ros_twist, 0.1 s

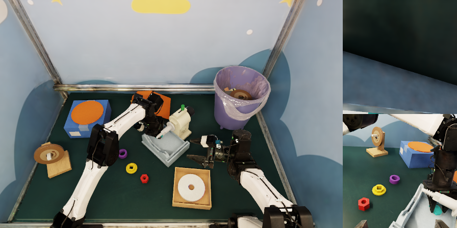R 259 -137 208, 27 95 -14, 96 -25 15, 60. L 452 0 24, 2 -31 -95, 97 -24 10, 38. Camera -133 -43 882, 64 -2 -76, 0 -100 2

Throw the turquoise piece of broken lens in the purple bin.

right_twist: {linear: {x: -0.056, y: 0.044, z: -0.043}, angular: {x: 0.09, y: 0.05, z: 0.31}}
right_gripper: {position: 0.060}
left_twist: {linear: {x: 0.000, y: 0.000, z: 0.000}, angular: {x: 0.00, y: 0.00, z: 0.00}}
left_gripper: {position: 0.037}
